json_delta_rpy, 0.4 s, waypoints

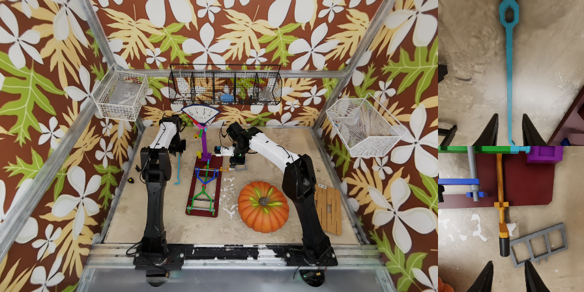R 407 -11 105, 14 19 -97, 99 -12 12, 34. L 485 295 54, -1 3 -100, 9 -100 -3, 26. Camera -118 66 881, 63 0 -78, 0 -100 0

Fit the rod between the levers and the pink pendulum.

{"right": {"position": {"x": 8.1, "y": 4.0, "z": 26.4}, "rotation": {"roll": 18.4, "pitch": 3.7, "yaw": -6.5}, "grip": 0.38}, "left": {"position": {"x": 2.1, "y": 1.4, "z": 1.0}, "rotation": {"roll": 0.0, "pitch": 0.0, "yaw": 0.4}, "grip": 0.29}}
